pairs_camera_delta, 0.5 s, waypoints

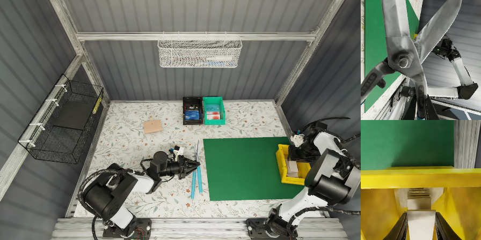R 559 195 893, 4 54 84, 99 10 -12, 35. L 76 205 817, 97 -7 23, 10 -76 -65, 13. Camera 900, -2 -61 -79

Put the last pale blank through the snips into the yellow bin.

R: position x=-2 y=+4 z=+4 rotation rx=+0.6 ry=-1.0 rz=-0.3 grip=-11 | L: position x=+0 y=+0 z=+0 rotation rx=-0.1 ry=+0.0 rz=+0.0 grip=-13
